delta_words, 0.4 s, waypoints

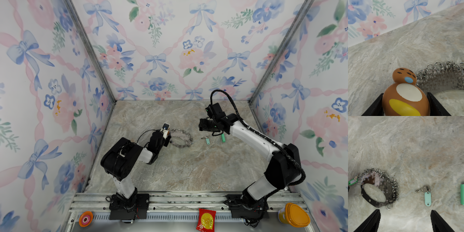R 188 711 492, -17 84 51, 98 18 3, 68. L -58 810 512, 27 39 88, 91 20 -36, 54. Camera 886, 0 78 63, 100 0 0

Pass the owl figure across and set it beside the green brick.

R left 78 up 1 near 21 tipnear 25 ccw 2 tipleft 4 open 1 L right 95 up 32 near 46 tipaway 14 ccw 12 close 41
